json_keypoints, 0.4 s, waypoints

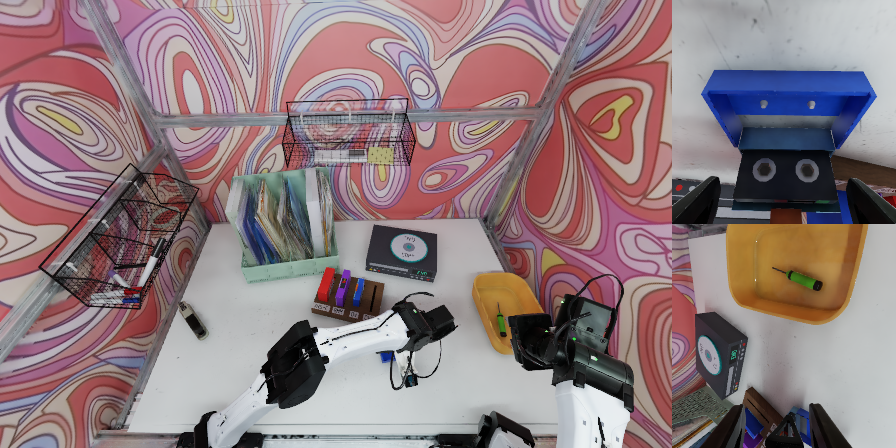R 197 -370 205, 61 -5 -79, -79 -9 -60, 41. L 253 -124 55, 43 7 -90, -17 98 0, 85. Camera -89 3 843, 70 3 -71, 1 -100 -3
{"right": {"points": [123.3, -363.1, 299.7, 220.8, -366.8, 223.3, 172.3, -372.4, 186.3]}, "left": {"points": [202.1, -132.8, 163.3, 244.2, -72.1, 55.1, 262.6, -175.6, 55.2]}}

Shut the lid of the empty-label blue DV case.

{"right": {"points": [143.4, -356.8, 304.1, 234.5, -348.8, 220.7, 185.6, -361.8, 187.9]}, "left": {"points": [208.4, -114.5, 224.0, 245.1, -53.4, 114.0, 272.5, -155.3, 117.1]}}
